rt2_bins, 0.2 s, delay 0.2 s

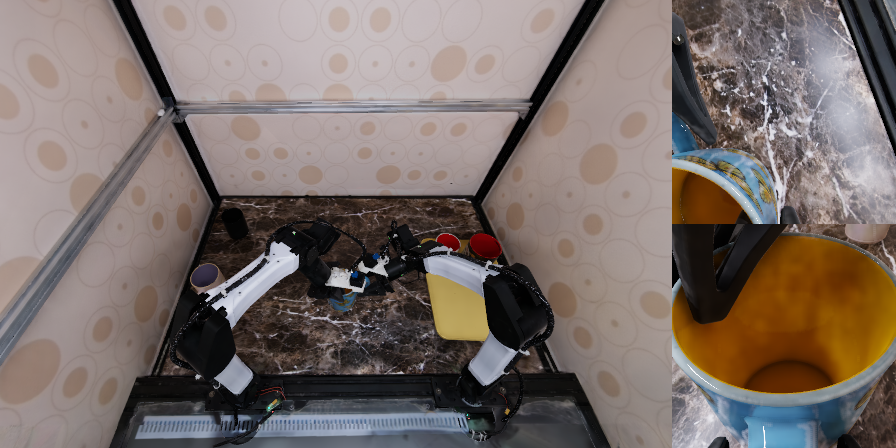R 252 -8 140, -24 87 -44, 97 24 -6, 49. L 203 46 180, -20 -53 -82, -94 33 1, 10. Camera -123 69 885, 63 -1 -77, -1 -100 1

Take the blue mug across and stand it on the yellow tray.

0 128 128 127 127 128 129 237 128 129 128 129 129 129 255
